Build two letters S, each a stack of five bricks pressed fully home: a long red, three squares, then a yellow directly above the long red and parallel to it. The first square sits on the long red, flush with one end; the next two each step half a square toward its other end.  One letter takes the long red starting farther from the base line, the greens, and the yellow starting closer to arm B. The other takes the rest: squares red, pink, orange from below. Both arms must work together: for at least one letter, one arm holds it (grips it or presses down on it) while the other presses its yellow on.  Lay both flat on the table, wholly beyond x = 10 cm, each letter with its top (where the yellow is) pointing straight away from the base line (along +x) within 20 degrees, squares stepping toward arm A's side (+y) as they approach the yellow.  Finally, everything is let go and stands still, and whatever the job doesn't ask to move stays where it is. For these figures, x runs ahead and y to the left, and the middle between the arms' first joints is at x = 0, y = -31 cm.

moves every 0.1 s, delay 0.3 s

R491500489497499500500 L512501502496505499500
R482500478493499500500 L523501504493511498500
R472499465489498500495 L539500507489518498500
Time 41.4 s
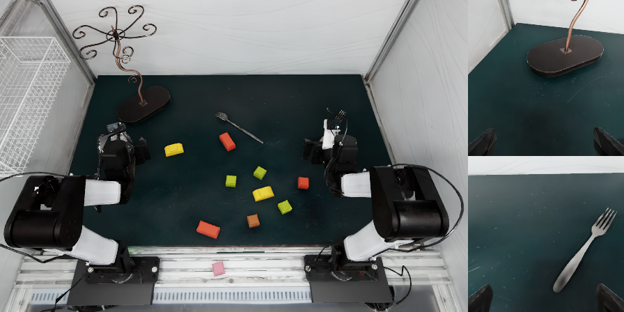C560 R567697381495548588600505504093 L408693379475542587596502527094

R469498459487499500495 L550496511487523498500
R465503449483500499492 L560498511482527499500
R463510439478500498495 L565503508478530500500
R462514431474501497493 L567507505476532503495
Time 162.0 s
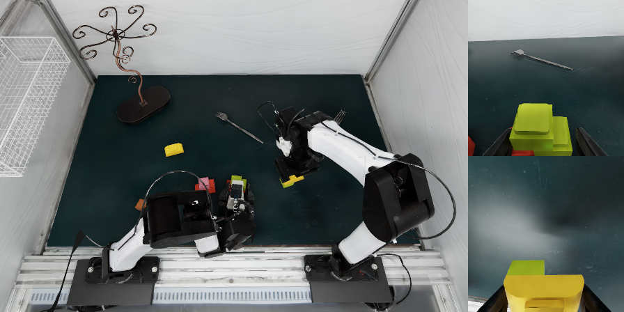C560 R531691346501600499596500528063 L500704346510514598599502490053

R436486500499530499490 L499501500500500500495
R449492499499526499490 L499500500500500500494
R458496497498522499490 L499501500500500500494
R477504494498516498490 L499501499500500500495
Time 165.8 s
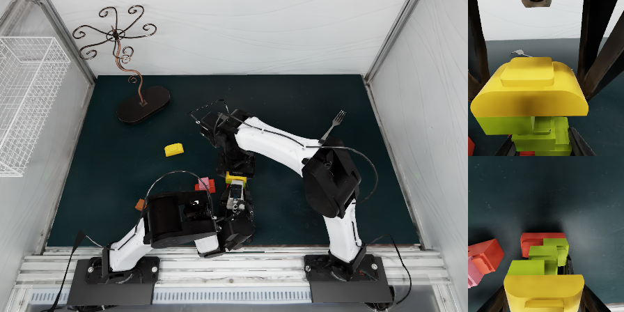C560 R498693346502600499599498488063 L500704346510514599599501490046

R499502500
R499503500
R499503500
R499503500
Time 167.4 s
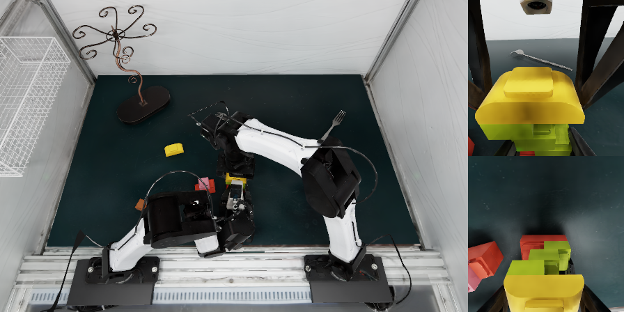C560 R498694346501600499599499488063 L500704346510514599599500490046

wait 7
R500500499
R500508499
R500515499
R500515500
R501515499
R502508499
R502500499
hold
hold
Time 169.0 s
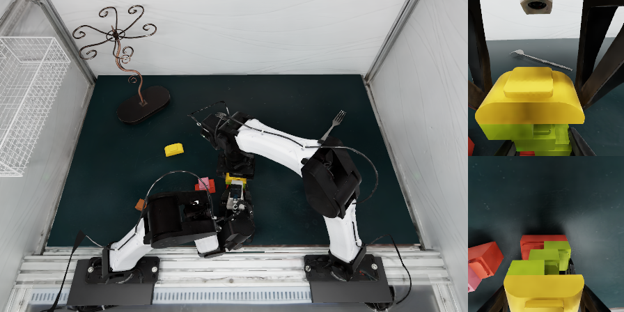C560 R498694346501600499599499488063 L500704346510514599599500490046

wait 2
R500500500500500500515
R500499500500500500515
R501498500500500500514
R500495502
R499483502
R498473503
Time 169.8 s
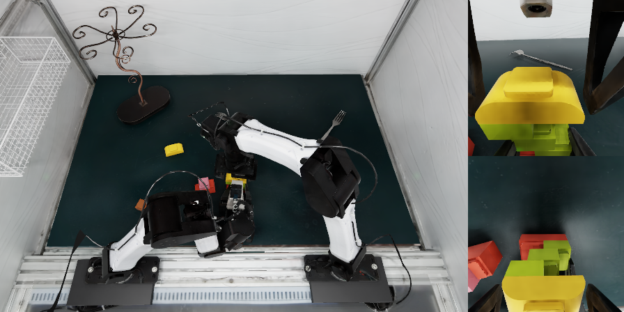C560 R498695345502600498599498488076 L500704346510514599599501490046

R498454504502500502500
R499442504
R513449506
R528463508
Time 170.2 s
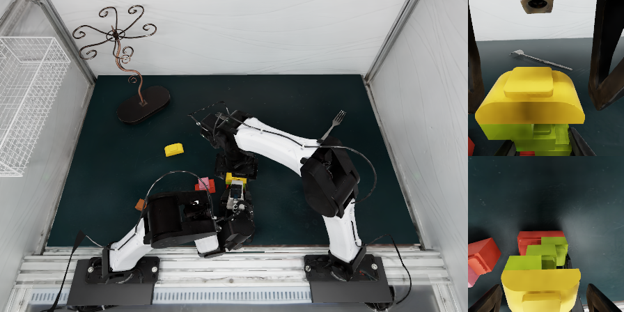C560 R497688346501600498599499488076 L500704346510514599599501490046

R551491515499500497506
R562502523501500499506
R567509527503499501507
R563509534506497504500
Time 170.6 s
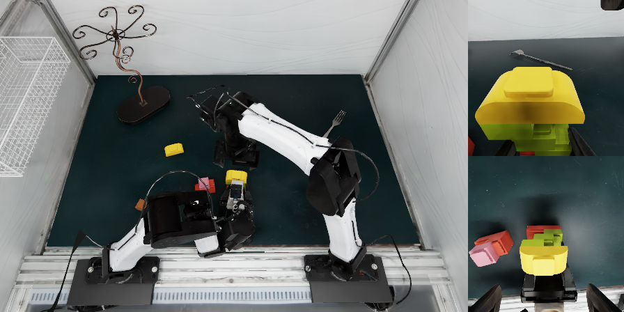C560 R505682350503600495599496485080 L500704346510514599599501490046

R556509537508495506505 L500488500
R552510537509494506500 L500477500
R538514530510493505500 L499454500499499500500
R525517524510493505500 L499434500
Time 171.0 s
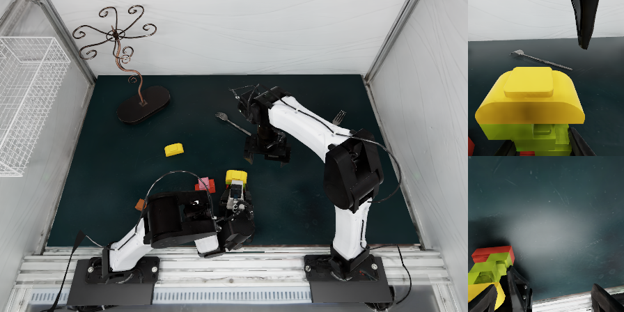C560 R526689356505599490598493481086 L500704346510514599599501490046

R509513517510493504500 L492431503491498493500
R500509515510494504500 L481443504483497491500
R496501514510496503500 L469468505473497493500
R497496511508498502500 L462487504466497496500
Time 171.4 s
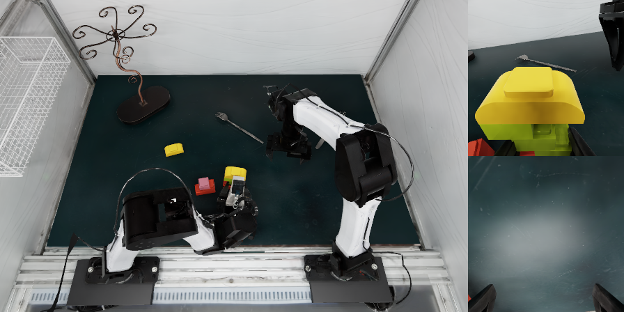C560 R538698361503600491599496484087 L497690346508521598599508491046

R497493509507498502500 L458498500461497497500
R499493507506499502500 L458499498458497496500
R499492506506499501500 L461495495458497494500
R499492506505499501500 L464491494459498492500
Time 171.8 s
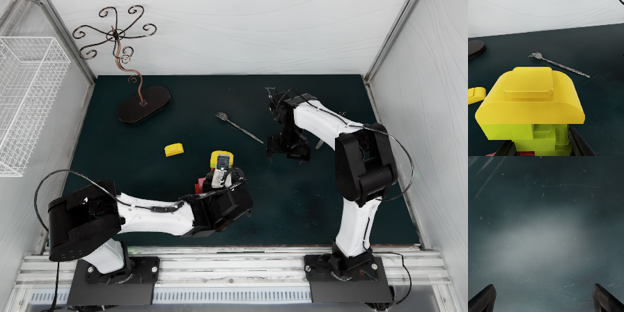C560 R538700362502600494599497485087 L485685349502546589599509494046

R500492505505499501500 L466489493460499491500
R500492504504499501500 L468487493461499491500
R500493503504499501500 L470484494462500490500
R501495502 L472483495463501490500
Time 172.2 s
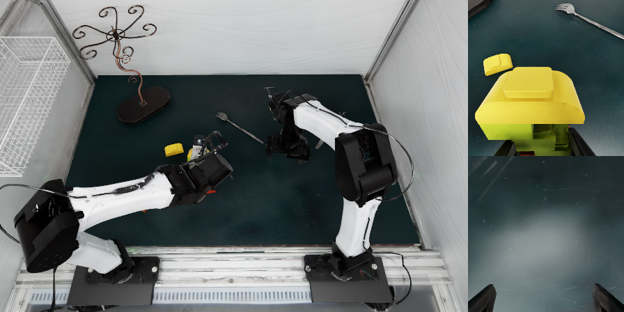C560 R538700363501600495599498486087 L467686351493579560600509500046

L473486495463502491500
L473488494463503492500
L477492494467503491500
L479496495471503491500
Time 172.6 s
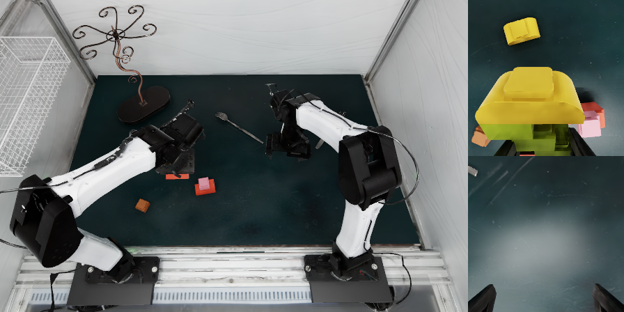C560 R537697364500600499599500487087 L452684352493597523600506505046

L490517495482503492500
L499535497491504493500
L507546500499503494500
L511550508504502494500
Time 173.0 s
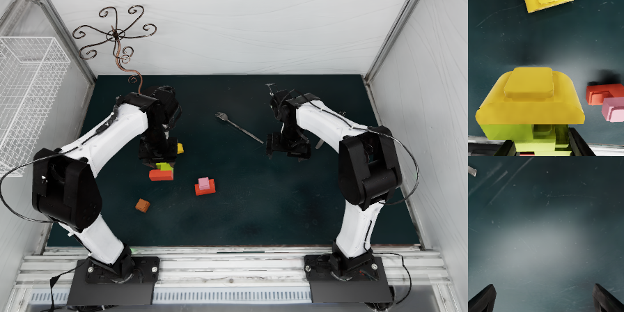C560 R537698364500600499599500487087 L442687352496599487600504505046

L513541518509501494500
L514531523512500494500
L514520525513500494500
L513514524512500495500
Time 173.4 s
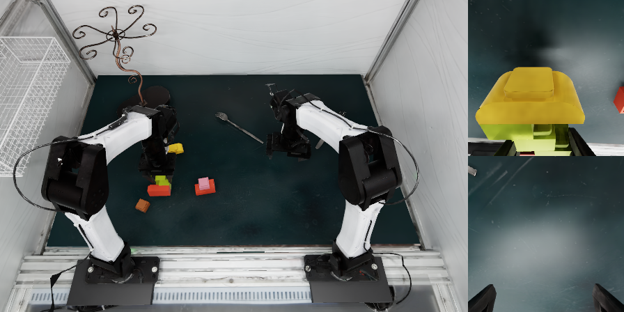C560 R537698364500600499599500487087 L440704345496597475600505502046

L512507521510500495500
L511504521510500496500
L511503520509500496500
L511503520510500496500
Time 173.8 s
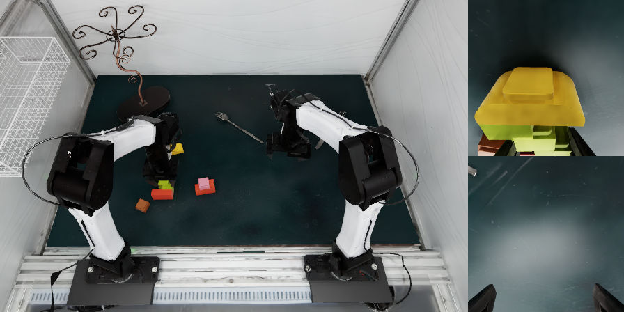C560 R537698364500600499599500487087 L440709346497597477600504502046

L512502520510500495500
L512502520510499495500
L511502520510499496500
L510502520509499496500
L510502520510499496500
L510502520510499496500
L510502520509499496500
L510502520509499496500
L510502520510499496500
L500500500500500500500
hold
hold
L501500502
hold
L500500501
L500500500500500500500
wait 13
L500497501503500499500
L500495501505500498500
L500494501508499497500
L500493503509499496500
L501493503507500497500
L502493503505500497500
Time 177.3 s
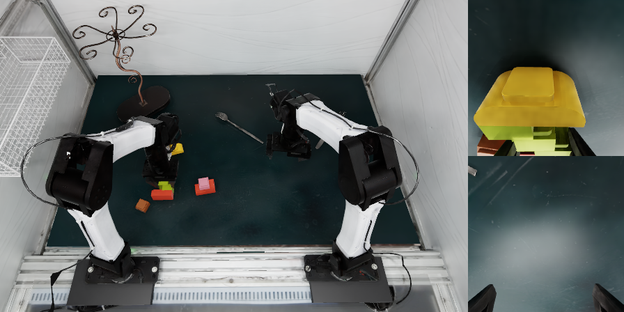C560 R537698364500600499599500487088 L440709346498598481600503502046

L502493503503500498500
L502492503503500498500
L502492503503500498500
L502492503503500498500
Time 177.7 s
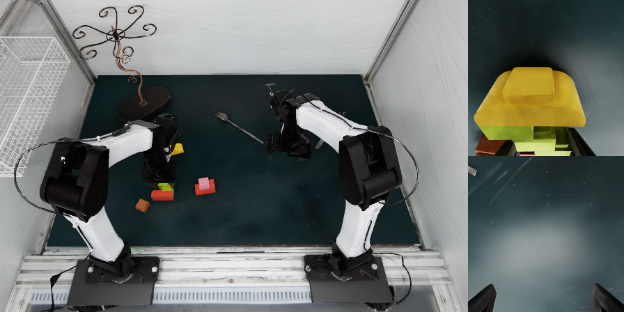C560 R537698364500600499599500487088 L440709345498599483600502502046

L501493502503500498500
L499493501
L498495499
L497498498
L497499497
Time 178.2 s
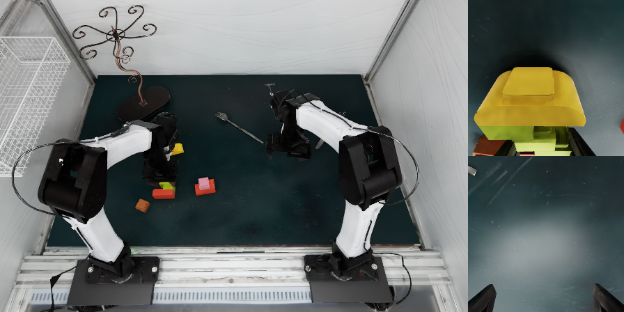C560 R537698364500600499599500487088 L441708347501599487600499502046

L498499497
L498499497
L499499498
hold
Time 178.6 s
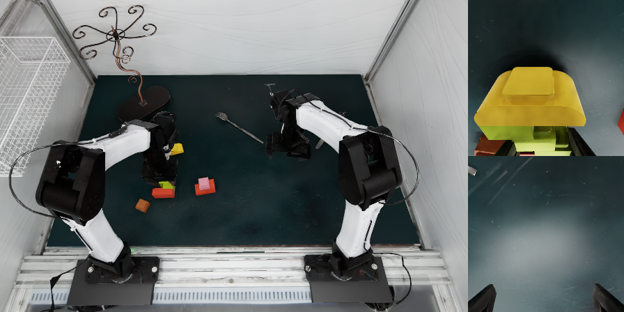C560 R537698364500600499599500487088 L441708347501599486600499502046

hold
hold
hold
L500489501
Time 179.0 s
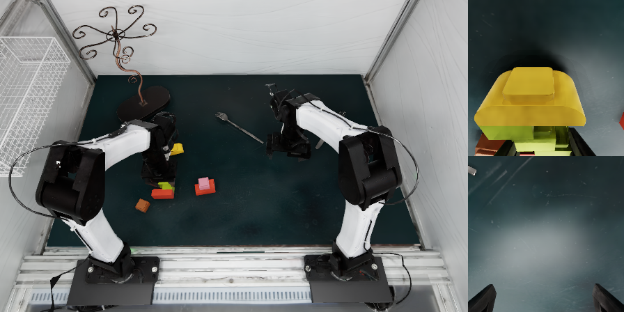C560 R537698364500600499599500487088 L441708346501599486600499502046

L501478501
L501457502
L502440503
L505433501503500500500
L508433495504501501500
